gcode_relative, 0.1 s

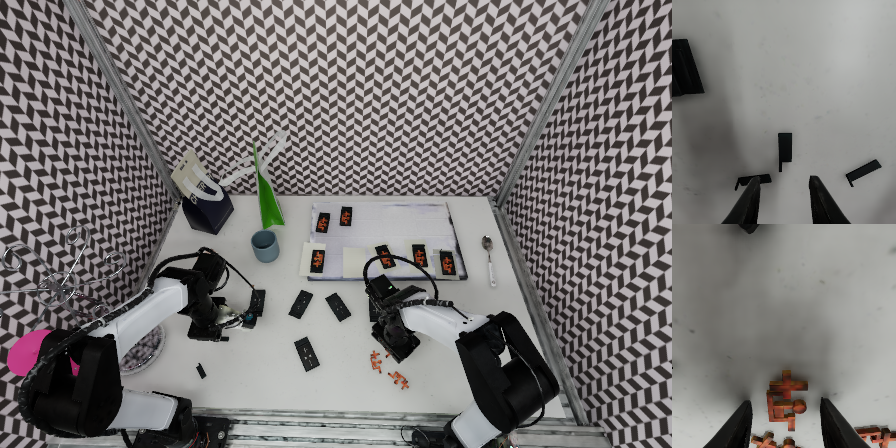R 213 -168 13, 0 0 -100, -72 -69 0, 46. L 218 275 53, 0 1 -100, -100 -2 0, 36. Camera -102 -61 881, 64 5 -77, 6 -100 -2

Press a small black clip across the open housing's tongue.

T1 G91 G1 X0.0 Y0.0 Z0.0 A0.0 B0.0 C0.0 S45.4
T2 G91 G1 X0.3 Y1.0 Z-2.9 A0.0 B0.0 C0.0 S35.6
